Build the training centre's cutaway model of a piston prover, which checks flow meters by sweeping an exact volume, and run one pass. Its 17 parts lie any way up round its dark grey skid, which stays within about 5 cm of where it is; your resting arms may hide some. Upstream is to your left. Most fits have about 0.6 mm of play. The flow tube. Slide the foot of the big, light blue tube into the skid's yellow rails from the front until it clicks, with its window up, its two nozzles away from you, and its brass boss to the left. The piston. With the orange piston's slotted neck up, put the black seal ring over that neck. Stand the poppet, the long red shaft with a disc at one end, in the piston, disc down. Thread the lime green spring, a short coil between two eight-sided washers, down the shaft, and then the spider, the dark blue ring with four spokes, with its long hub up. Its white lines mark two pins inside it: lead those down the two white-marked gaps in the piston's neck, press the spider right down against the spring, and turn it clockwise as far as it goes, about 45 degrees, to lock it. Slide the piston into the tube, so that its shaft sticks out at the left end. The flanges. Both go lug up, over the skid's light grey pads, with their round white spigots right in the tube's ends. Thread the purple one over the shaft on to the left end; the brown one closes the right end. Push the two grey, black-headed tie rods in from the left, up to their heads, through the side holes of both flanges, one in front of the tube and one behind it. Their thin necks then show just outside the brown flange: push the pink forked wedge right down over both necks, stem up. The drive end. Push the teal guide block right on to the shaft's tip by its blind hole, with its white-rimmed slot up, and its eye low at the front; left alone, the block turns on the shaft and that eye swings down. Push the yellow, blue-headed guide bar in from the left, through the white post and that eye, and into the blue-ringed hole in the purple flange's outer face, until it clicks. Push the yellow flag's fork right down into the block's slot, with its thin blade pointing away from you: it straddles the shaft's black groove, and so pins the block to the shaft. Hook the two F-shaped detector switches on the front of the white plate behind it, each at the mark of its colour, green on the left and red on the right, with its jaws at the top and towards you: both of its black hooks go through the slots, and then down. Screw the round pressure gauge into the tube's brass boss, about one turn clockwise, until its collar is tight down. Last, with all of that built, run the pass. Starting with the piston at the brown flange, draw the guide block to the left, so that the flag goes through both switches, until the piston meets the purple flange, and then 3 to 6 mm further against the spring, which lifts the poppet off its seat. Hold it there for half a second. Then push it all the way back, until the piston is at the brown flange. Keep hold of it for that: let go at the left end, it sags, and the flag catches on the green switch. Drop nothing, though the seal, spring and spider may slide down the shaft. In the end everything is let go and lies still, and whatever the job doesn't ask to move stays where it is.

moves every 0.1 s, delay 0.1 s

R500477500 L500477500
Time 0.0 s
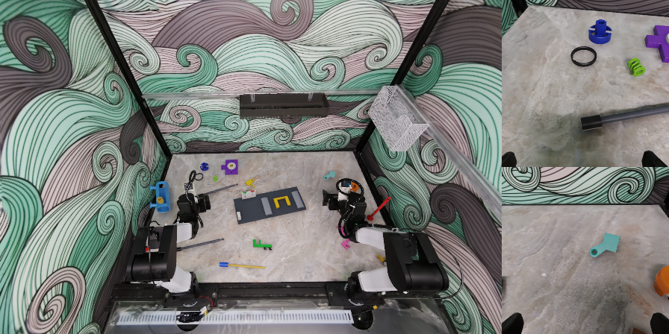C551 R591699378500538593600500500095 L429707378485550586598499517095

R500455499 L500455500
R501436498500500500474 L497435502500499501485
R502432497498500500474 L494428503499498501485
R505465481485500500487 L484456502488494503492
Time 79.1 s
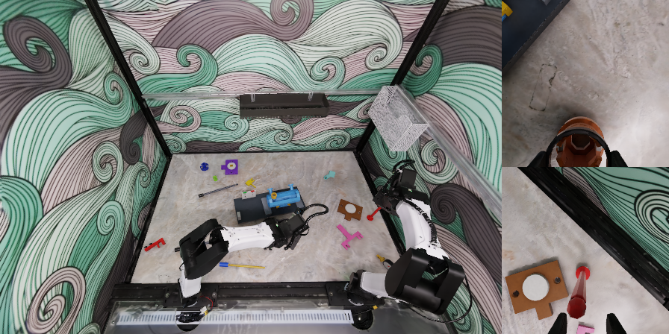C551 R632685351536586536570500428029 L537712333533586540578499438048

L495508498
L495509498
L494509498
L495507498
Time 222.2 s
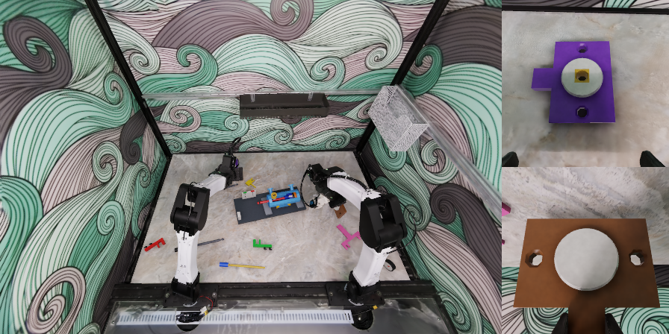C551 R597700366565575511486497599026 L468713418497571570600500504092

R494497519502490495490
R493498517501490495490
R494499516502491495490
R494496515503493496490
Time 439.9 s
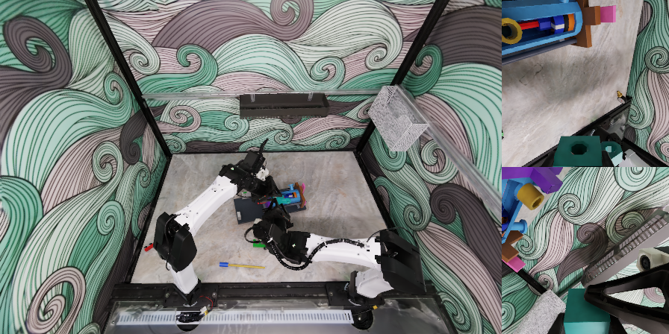C551 R521671350509518598432430519036 L522670353568573506573432505032

R499498500 L501498500
R499498500 L501497502
R499498500 L501497502
R500498500 L501497501
R500498500 L501497501
R499498500 L502497501
R500498500 L502497501
L502497501
L502497501
L502498500
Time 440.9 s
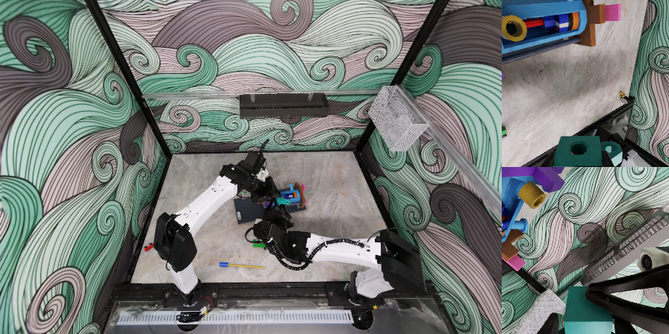C551 R521670350509518598431430519042 L522670352567574506574433506032

L502498500
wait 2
R498498487 L497492506506503504490
R496496474 L493485512512505509490
R496496465499500501500 L486483517516507514490
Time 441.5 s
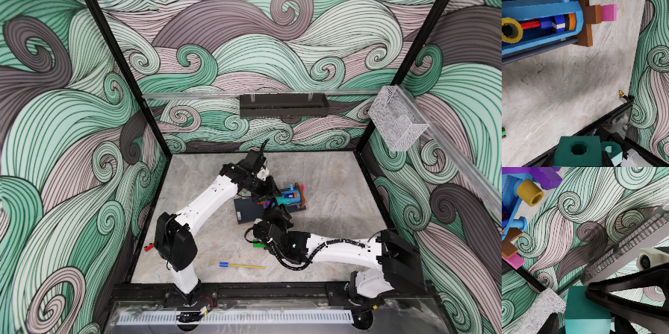C551 R520668347509517598432429518042 L523667354567574507574433501032

R500501463497500500500 L478488518518508518490
R511513479493503504500 L471498515516509522490
R518525493488505508500 L469505513514510524490
R520534501485504511500 L466507513513511525490
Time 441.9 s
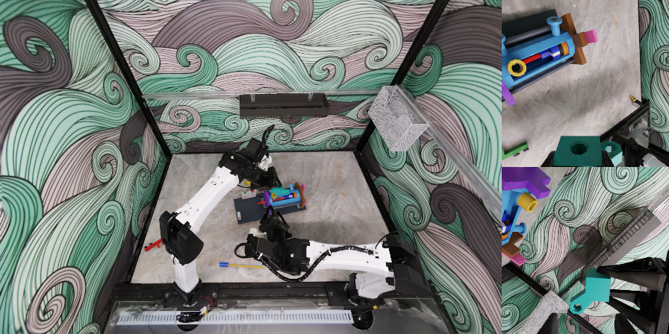C551 R517665338505520598438424519042 L521660359561578515579442482032

R516535503482503515500 L464507513513512526490
R513534502481501518500 L462507512513513526490
R513535501480500519500 L462507511512514526490
R512538500479500518500 L461510510510515525490
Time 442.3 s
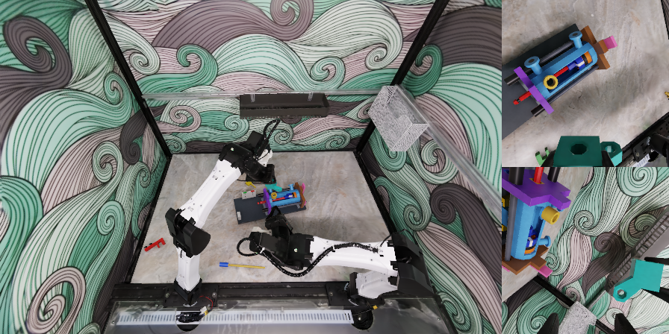C551 R522671340504533594452418531042 L515659364548585520585461464032

R508538500479500519500 L462511510509516525490
R505537499479499521500 L462515508507518524490
R505537498479499521500 L463517507507519524490
R504536498479499522500 L465522506505521523490
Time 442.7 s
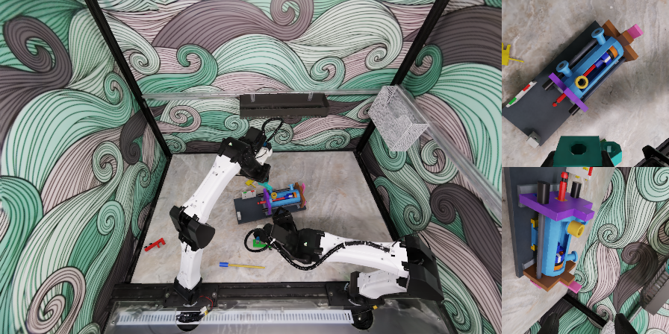C551 R526678341498549587468417546042 L508659367536590523582481446032

R502535498479499522500 L466524506505522522490
R501535497479498523500 L469531506504523520490
R500535496479498523500 L471537505503524518490
R499533496480498523500 L476543504502524515490
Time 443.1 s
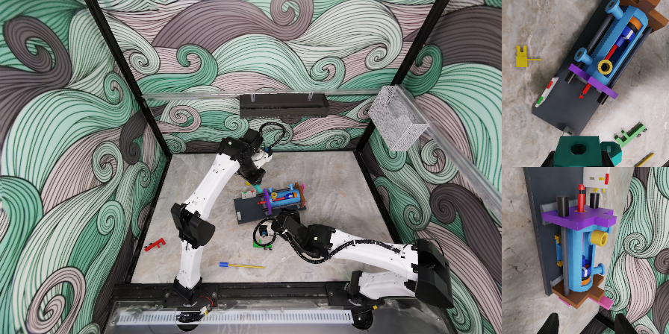C551 R529685342487561578486421560042 L501667369526595519569496428032

R498531496480498523500 L480539505504525511490
R496525494484497518500 L485522504506519507490
R495523493485497516500 L489519503506517504490
R494522493486497516500 L492520503506516501490
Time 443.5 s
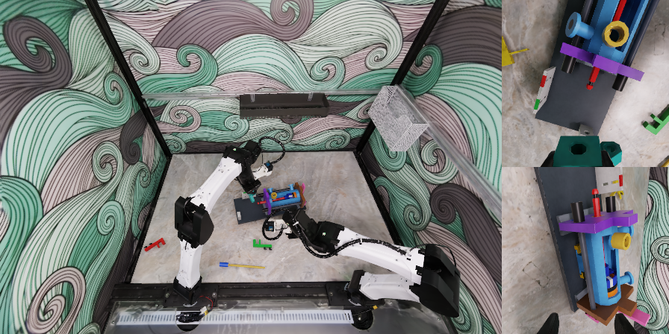C551 R531690343476569569501429571042 L497683369519598510551499414032

R498524495485498516500 L492526501504516501490
R500525495484498517500 L494532499503516500490
R499524494484498518500 L498534499502516498490
R497522493485497517500 L500531498502514498490
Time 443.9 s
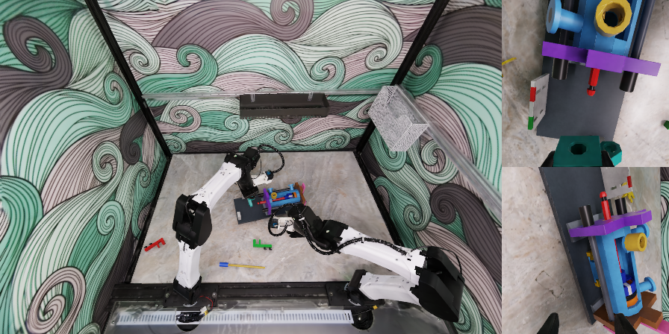C551 R532695344467572562510438578042 L497694369519598508536500407032

R496523493484497519500 L502527499502512497490
R497523493483497521500 L502528499501510497490
R496520492485497517500 L500522498500506498490
R495520491485497518500 L500524496499505499490
